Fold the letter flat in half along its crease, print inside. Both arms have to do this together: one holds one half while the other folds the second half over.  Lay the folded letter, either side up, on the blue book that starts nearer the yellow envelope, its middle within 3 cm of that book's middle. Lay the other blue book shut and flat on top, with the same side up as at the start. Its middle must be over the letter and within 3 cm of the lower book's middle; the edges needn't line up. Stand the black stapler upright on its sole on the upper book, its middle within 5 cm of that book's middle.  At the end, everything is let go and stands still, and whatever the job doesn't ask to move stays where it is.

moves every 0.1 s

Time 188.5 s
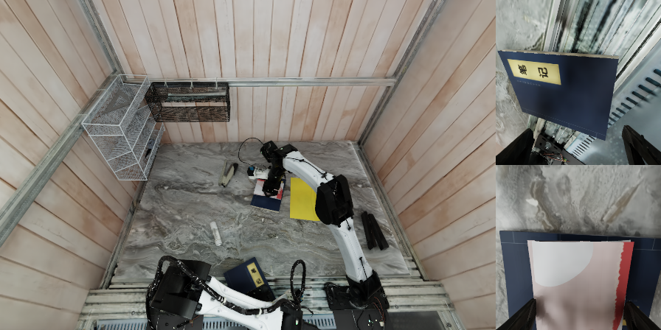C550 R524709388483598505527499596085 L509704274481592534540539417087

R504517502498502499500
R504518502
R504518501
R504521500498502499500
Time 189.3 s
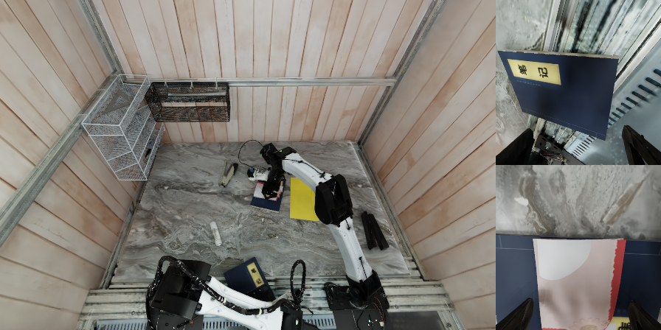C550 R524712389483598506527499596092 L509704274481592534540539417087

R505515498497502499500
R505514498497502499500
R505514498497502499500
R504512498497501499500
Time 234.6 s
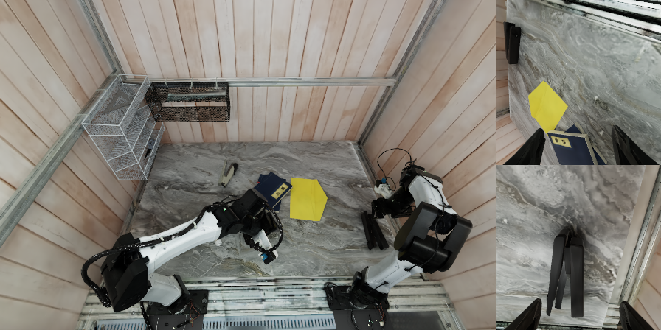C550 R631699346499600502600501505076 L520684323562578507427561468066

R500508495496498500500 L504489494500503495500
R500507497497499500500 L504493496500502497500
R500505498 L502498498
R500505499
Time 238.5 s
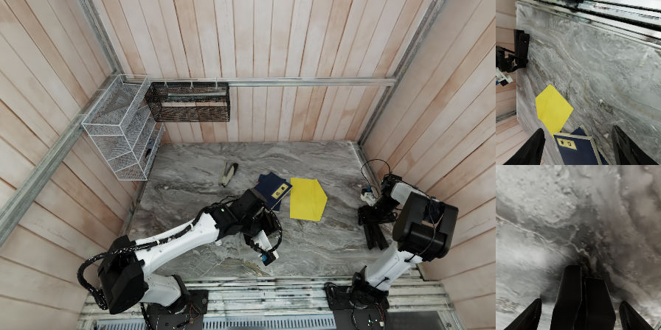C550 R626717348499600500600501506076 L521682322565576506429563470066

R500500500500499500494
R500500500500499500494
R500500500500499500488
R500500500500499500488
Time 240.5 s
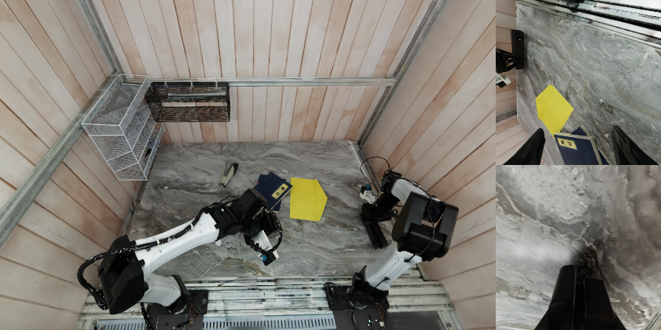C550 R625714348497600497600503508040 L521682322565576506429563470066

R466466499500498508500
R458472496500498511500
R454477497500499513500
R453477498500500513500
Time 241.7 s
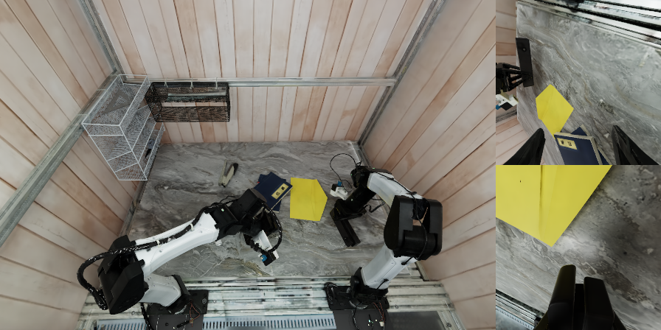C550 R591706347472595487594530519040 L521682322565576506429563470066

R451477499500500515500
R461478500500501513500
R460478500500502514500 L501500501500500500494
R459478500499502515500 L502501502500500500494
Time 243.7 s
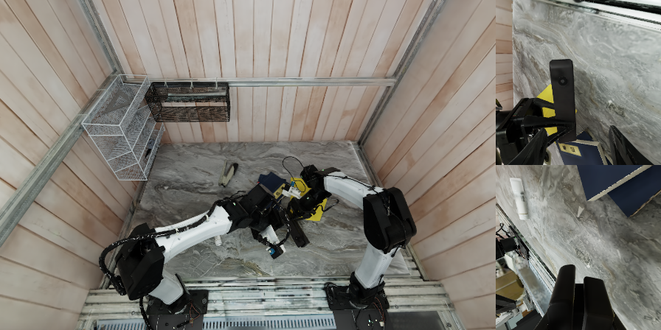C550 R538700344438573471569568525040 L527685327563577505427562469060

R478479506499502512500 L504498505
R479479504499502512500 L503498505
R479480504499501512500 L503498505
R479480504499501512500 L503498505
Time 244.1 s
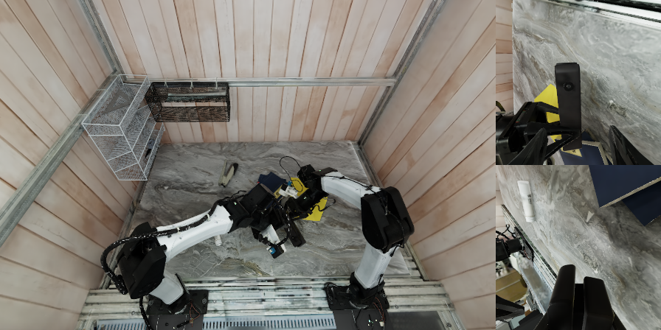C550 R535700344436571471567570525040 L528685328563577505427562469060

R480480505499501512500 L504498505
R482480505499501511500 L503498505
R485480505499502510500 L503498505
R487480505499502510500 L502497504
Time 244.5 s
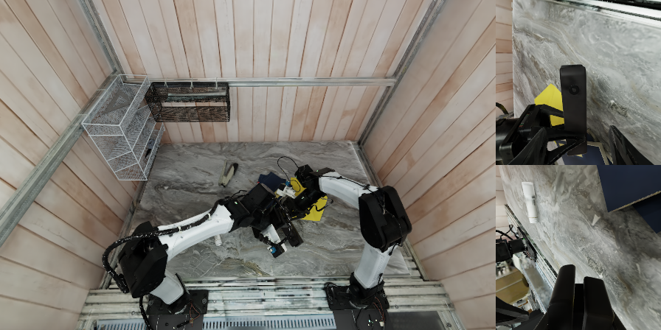C550 R533700344435570470566571525040 L528685328563577505427562469060

R488480505499502510500 L502497503
R489480504499501509500 L502497503
R489481504500501509500 L501498503
R491483503499501508500 L501498503
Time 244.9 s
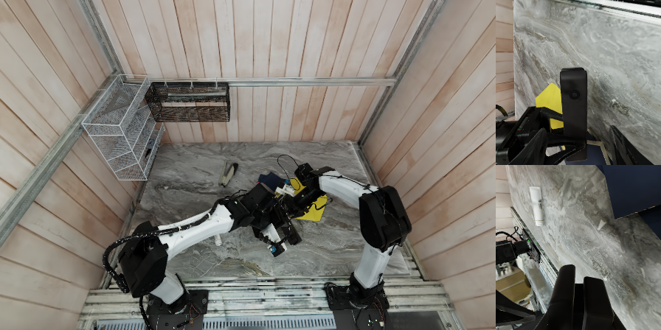C550 R531698345433568471563573525040 L528685329564577506428562470060

R494488500499501506500 L501498501
R496491499499501505500 L501499499
R498494500 L501500498
R499496500 L501500498
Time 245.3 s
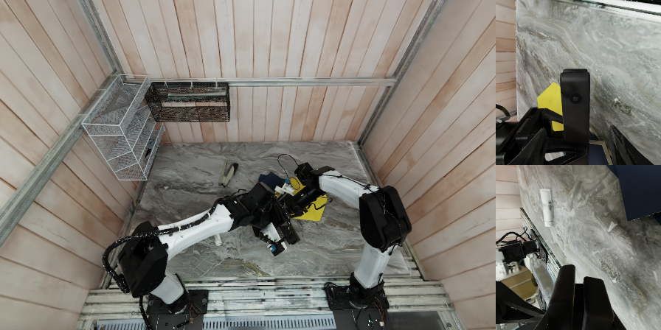C550 R530696345429564470560577523040 L528685330565576506428563470060

R500497501
R501498501
R501498501
R501498501
R501498501
R501498500
R501499500
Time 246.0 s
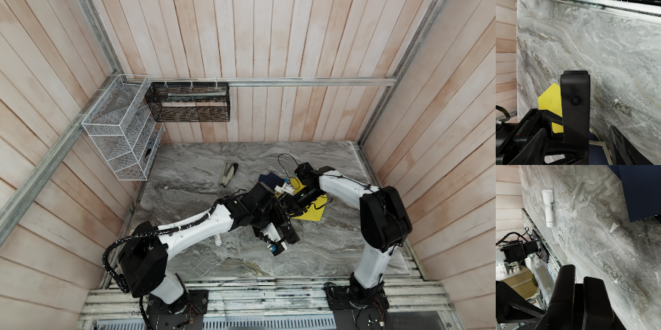C550 R529695345429564471559577523040 L529685329565576506429563470060

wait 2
R501502499
R501502499
R501502499 L506506502
R501502499 L512512505
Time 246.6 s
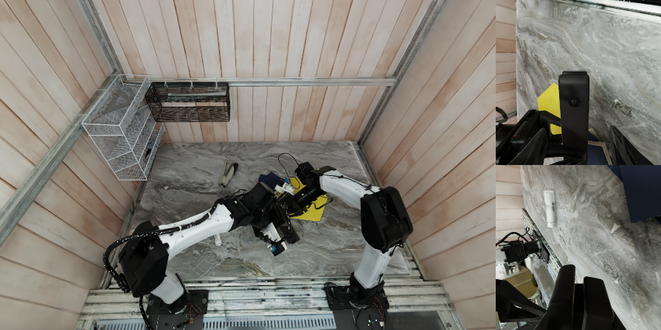C550 R529695345429564471559577524040 L529685329565576506429563470060

R501502499 L516516508
R501502499 L517513508
R501502499 L515504506
R501502499 L514500505502499497500
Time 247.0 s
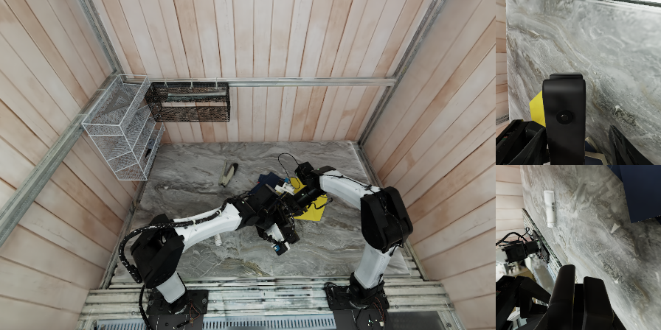C550 R529695345429564471559577524040 L532692331563577504427561469060

R501502499 L513500504502499498500
L512502504
L509501503
L508501504
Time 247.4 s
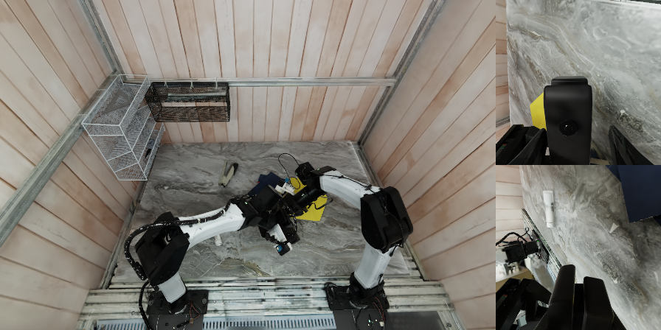C550 R529695345429564471559577523040 L534693332564577504427562470060

L509501505
L510503506
L510503506
R499500498 L508500506502498499500
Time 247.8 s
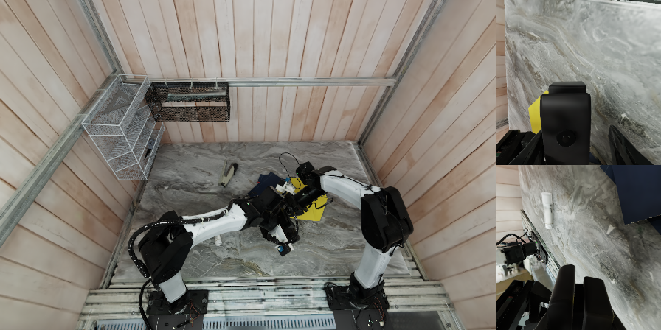C550 R530695346429564472560576524040 L535695331563577503427561470060

R498499497 L507498507502498498500
R498499497 L506497507502498498491
R498499497 L506497507503498498491
R498499497 L505497506502497499482
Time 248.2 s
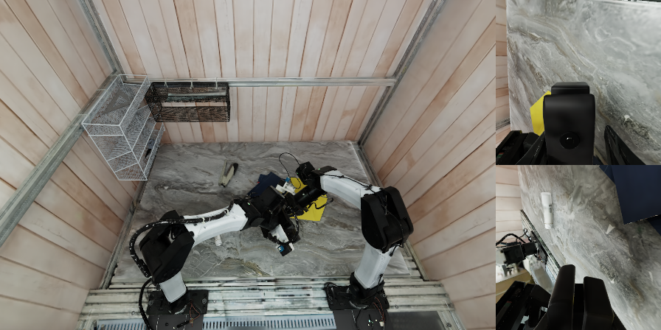C550 R530695346429565472560576524040 L536695332564576503428562470048

R498499497 L503498506502497499482
R499499498 L502499505502498500482
L501500504501498501482
L500501503501498501482
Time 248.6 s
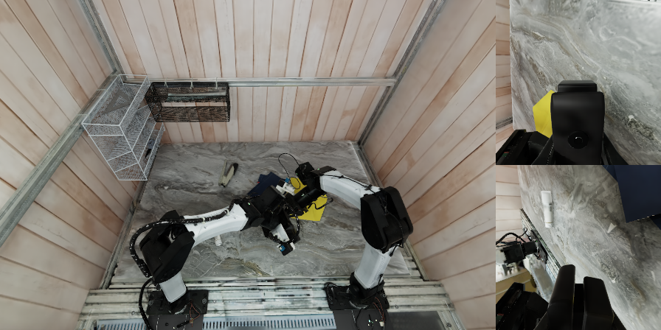C550 R530695345429565471560576524040 L537694332565576504428563470033

L500501504501498501483
L499501503501498501491
L499500503501498500491
L499500503500499500491
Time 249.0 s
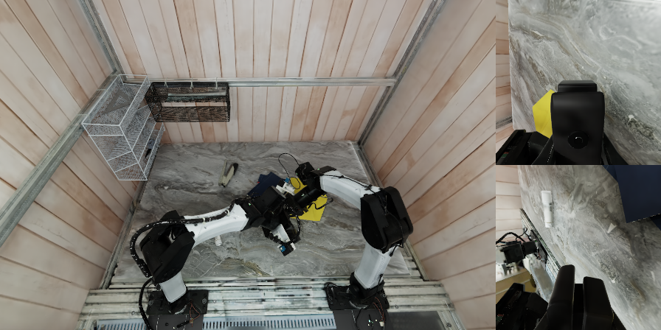C550 R530695345429565471560576524040 L537695332565576505428563470032

L499500503
hold
hold
R499499499499500500514
hold
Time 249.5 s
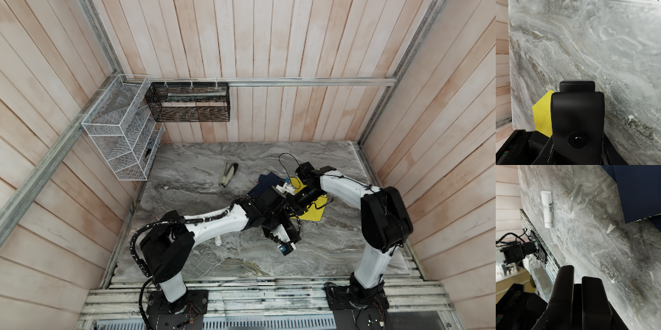C550 R530695346429565472560576524048 L537695332565576504428563470032

hold
R498499497499499500492 L500500502
R498499497499499500511 L500499503
R498499497499499500514 L501499503
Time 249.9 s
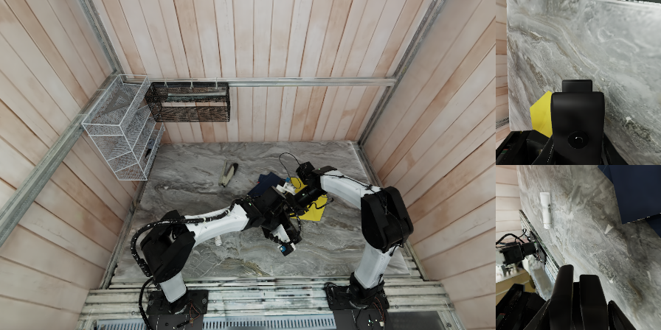C550 R531696346429565473561576524057 L537695332564577503428562469032

R498498497499499500511 L501498503
R496498496 L502497504
R496498496 L502497504
R496498496 L502497504503500498490
R503492498 L502497504503500498490
R509486501 L502497504
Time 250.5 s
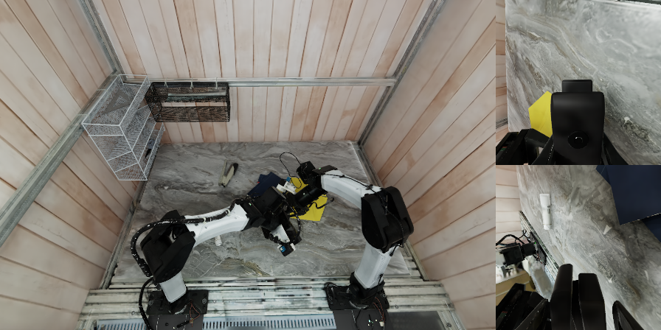C550 R531694347429565473561576524063 L537695332564577503427561469032

R520478505 L502497503
R529475509 L502497503
R527483507
R532487509498503499500 L493504501496496503490
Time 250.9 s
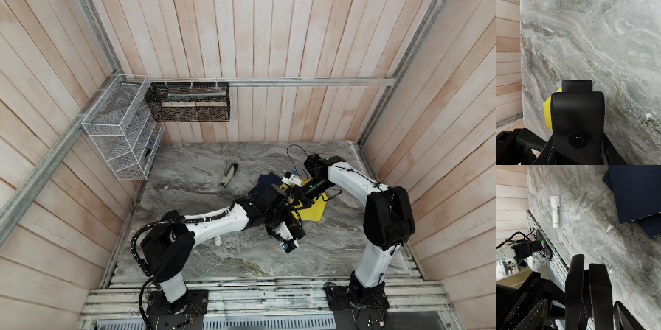C550 R535687349428564473559577525064 L540692335569572508432568473032

R537490512498507498500 L487510502491491505490
R537492514497508498500 L486511503489490506490
R543496523502511496500 L491505506490489503490
R546502527504512495500 L498495505491489499490
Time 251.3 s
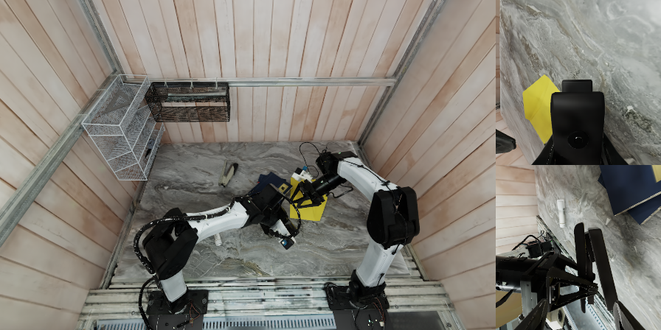C550 R543681350424559474557581515064 L536697338562578511431560460032

R551506530505514494500 L503488508492488496490
R542507526506510494500 L505485506494491495490
R543508524507510493500 L506484509495491495490
R546510523506512493500 L506484509494490495490
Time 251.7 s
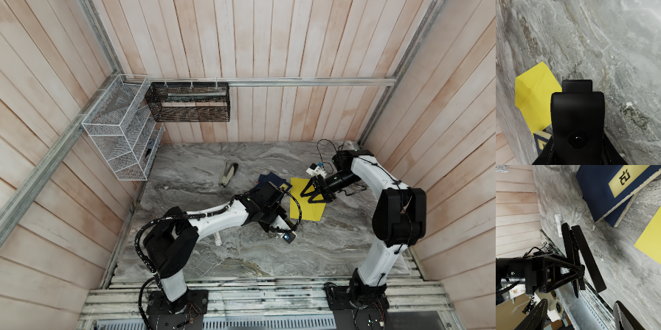C550 R554680356421558484558581505064 L534697341559579514437556447032

R553510524506514493500 L506484512493488495490
R546511521506512492500 L506485508495492495490
R546511519506511492500 L506485509495491495490
R548511518506512492500 L505486510494489496490
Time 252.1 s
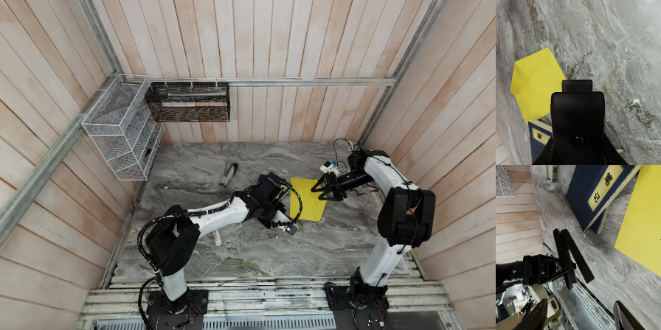C550 R565680361419558495558581496064 L533697346557580517446553435032

R552511519505513492500 L506485512493488495490
R552511518505513491500 L504485516492484495490
R545511516505510491500 L503486519491481495490
R533511512505506491500 L503487521489479495490
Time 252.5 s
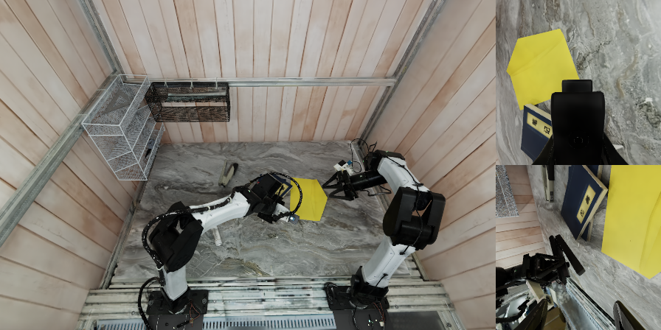C550 R576679364419558506557581489064 L533696352554581522460548422032

R525512510504503491500 L503488522489478495490
R520513508504502491500 L502489522489477495490
R519513508504501491500 L502489521489477496490
R519513508504501491500 L502490521488477496490
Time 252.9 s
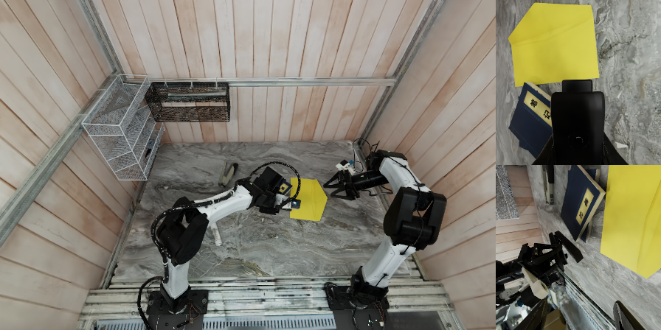C550 R577679364419558507557581489064 L532697360549583526479540411032

R519513508504501491500 L502491521488477496490
R517512507504500491500 L500492521488476496490
R514512505503500492500 L499494520488476496490
R510510503501499493500 L499494520488476496490
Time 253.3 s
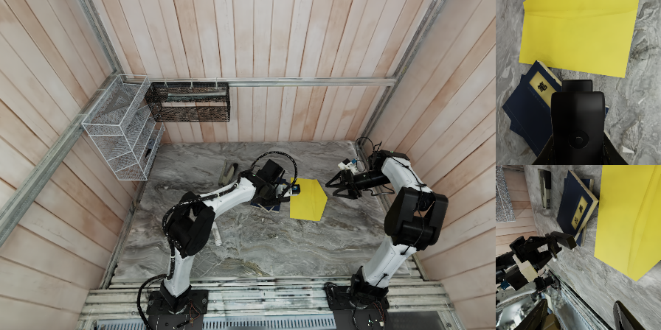C550 R580680366422561511561579491064 L530698370542586529507529404032

R506508501500499495500 L500494519488476496490
R503506499499499497500 L500493519488476496490
R501505499 L500493519488476496490
R500503499 L499494518488476497490
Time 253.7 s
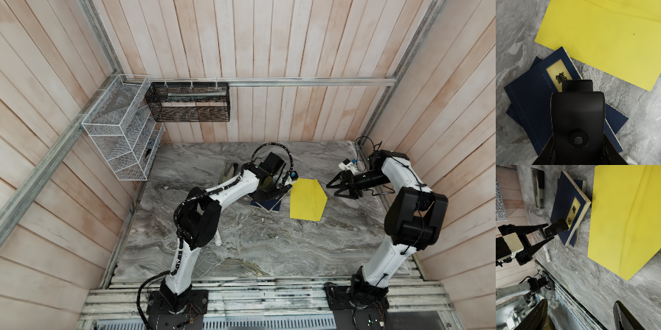C550 R581682366424564510564577492064 L530699378536588530530520407032

L498495518488476497490
L497496517487476497490
L496497516487476498490
L496497514486477498490
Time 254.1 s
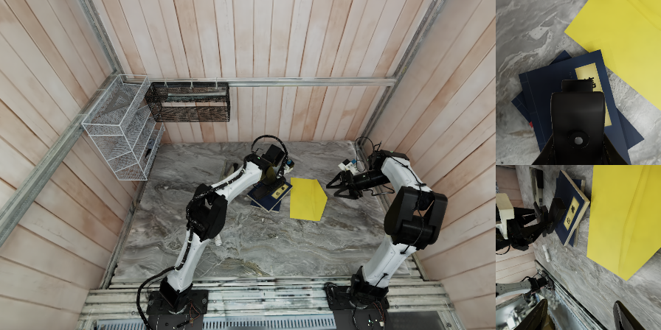C550 R581682366424564510564576492064 L529700388529591530556509418032

L496498511486477498490
L497503502489484499490
L498507495491490499490
L499505489493497500490
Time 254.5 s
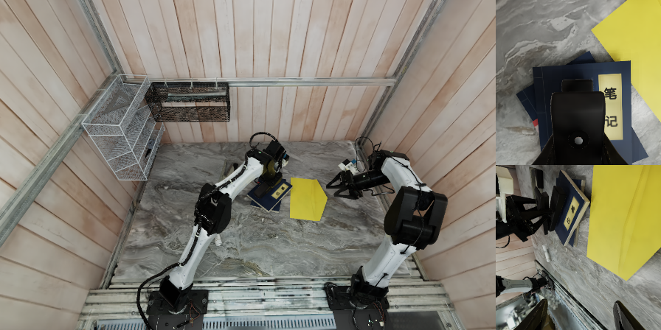C550 R581682366424564510564576492064 L527702393525593527570503429032

L502504490496500499490
L504504492498501499490
L504503492498502498490
L505503493499502498490
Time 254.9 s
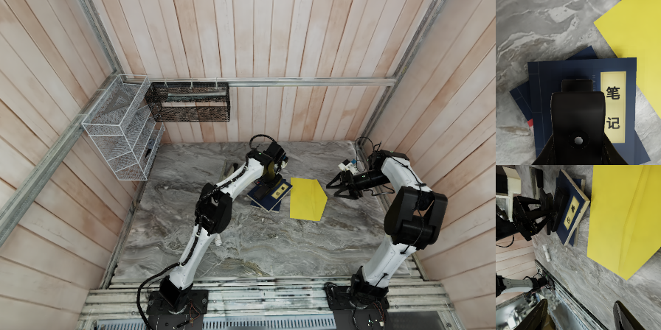C550 R581682366424564509564577492064 L527705393524594526572501430032

L505504493499503498490
L503506491498503499490
L503508490498503499490
L503508491497503499490
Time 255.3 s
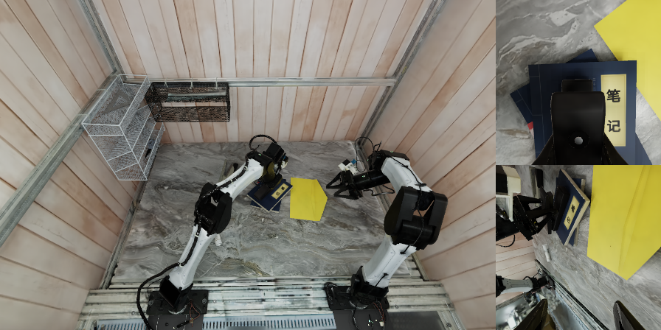C550 R581682366424564509564577491064 L527705393525593527572501430032

L503508491497503500490
L503508490497503500490
L503508491497503500490
L503508491497503500490
L503508491497503500490
L503508491497503500490
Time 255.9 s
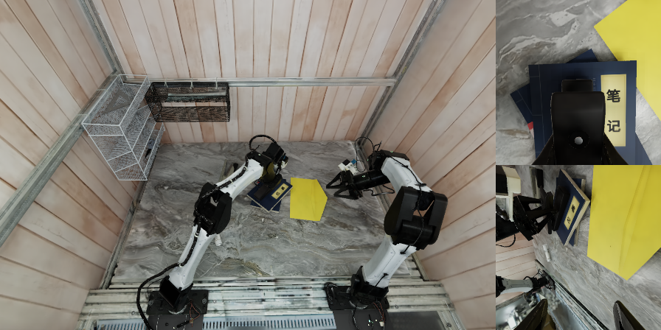C550 R581682366424564509564577491064 L527705393525593528572501430032

L502508491497503500490
L502508491497502500490
L502508491497502500490
L502508491496502500490
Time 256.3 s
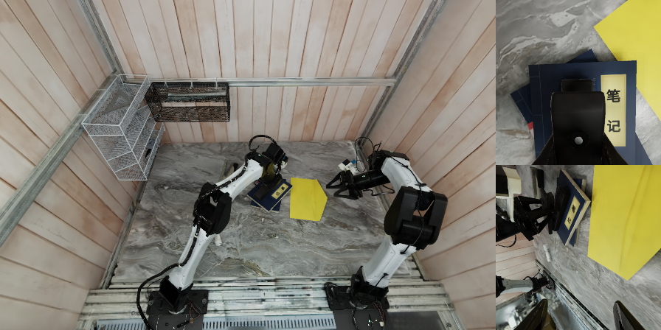C550 R581682366424564510563577492064 L527705393525593528572502430032

L502508492496502501490
L502508492496502501490
L502508492496502500490
L501508493496502501490
L500507493496502501490
L500507493497502501490
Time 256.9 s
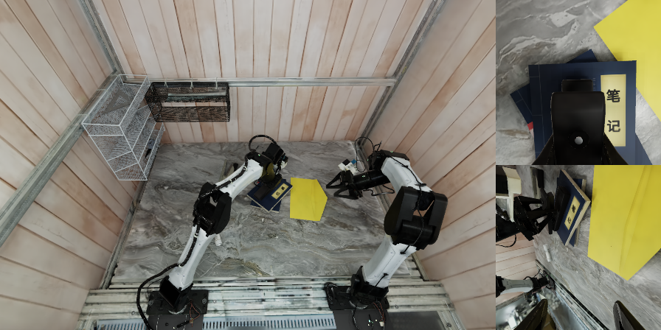C550 R581682366424564510563577492064 L527705393526593528572501430032

L500507493497502501490
L500507493497501501490
L500507494497501501490
L500507494497501501490
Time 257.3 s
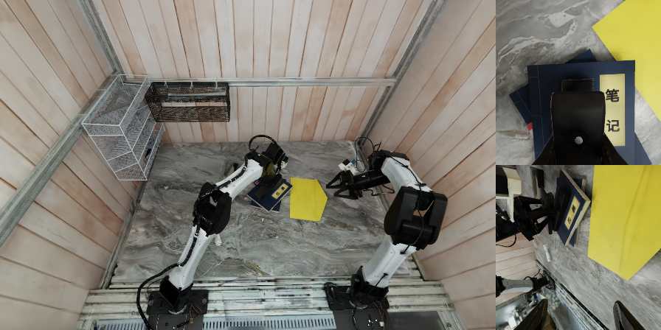C550 R581682366424564510563577492064 L527705393526593527571501430032

L500507494497501501490
L499507495497500501490
L499506495
L499506495
L499506495
L499506495
L499506495
L499506495
L499506495
L499504496
L500503498
L500503498497500501530
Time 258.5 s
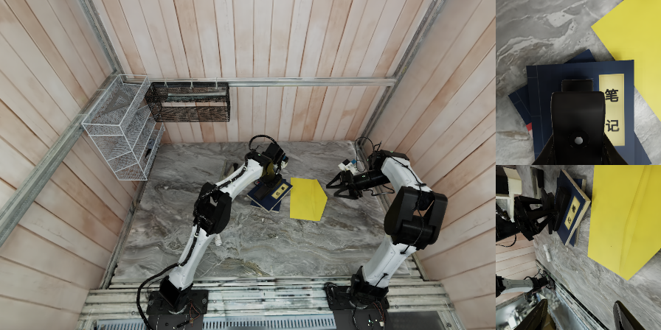C550 R581682366424564510563577492064 L527706392526593526571500429037

L500502498498500501530
L500498499499500501520
L502480508506499498500
L503477509507499498500
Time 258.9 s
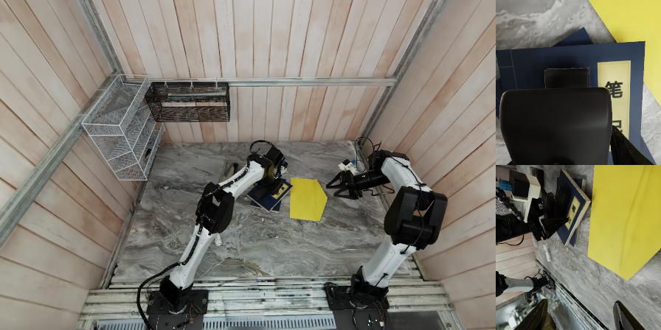C550 R581682366424564510563577492064 L527712390524595519570497429061

L503477509507499498500
L503478509507499498500
L500471507506499498500
L498464505506499498500
L495452501506499498500
L492442499507499497500
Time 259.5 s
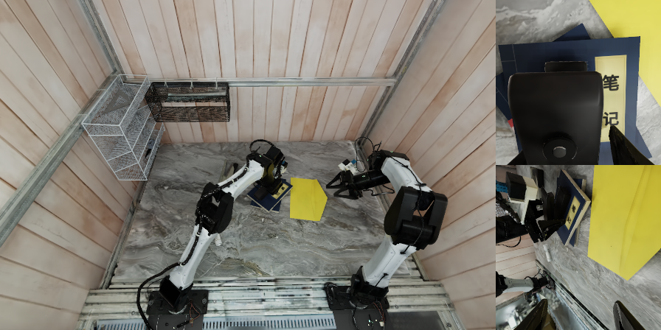C550 R581682366424564510563577492064 L526708388523596518570497429061

L486437496507499497500
L480439493507499497500
L469453489506499498500
L459471484504499499500
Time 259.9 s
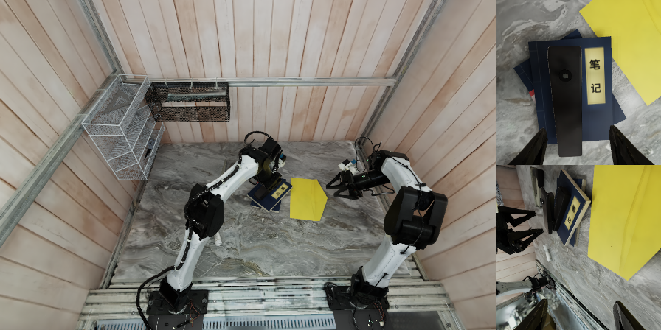C550 R581682366424564510563577492064 L521693383525595521570497428061

L458482486503499500500
L459483492505499498500
L463480495507500497500
L464480492507501496500
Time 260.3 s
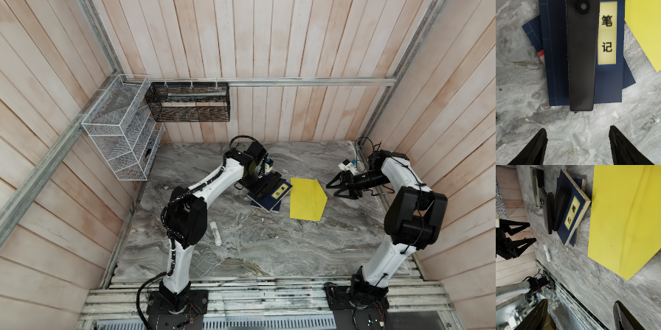C550 R581682366424564510563577491064 L507692375522596519571498430061

L464478492507501496500
L463480491506501496500
L464482491506501497500
L476486496505501497500
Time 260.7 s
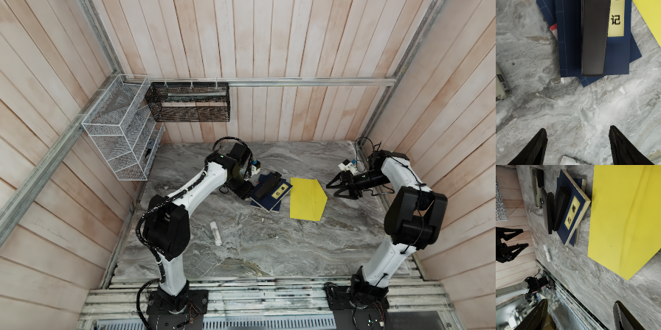C550 R581682366424564510563577491064 L495687370523595521571498430061

L480488497505501497500
L482490497505501498500
L479492494504501498500
L480490497504501498500
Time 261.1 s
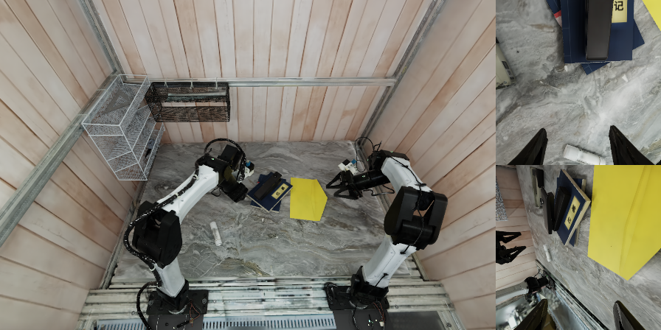C550 R581682366424564510563577491064 L489686367524595521571498430061

L484490499504501498500
L487492500504501498500
L489494498503501499500
L489494498503500499500
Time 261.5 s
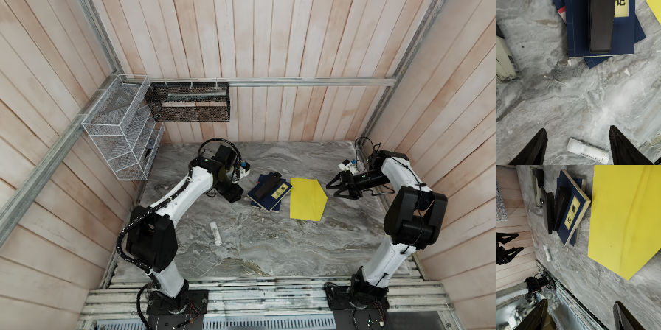C550 R581682366424564510563577491064 L486685366524594522570498429061

L489493499503500499500
L488494498503500498500
L488495498
L491496500
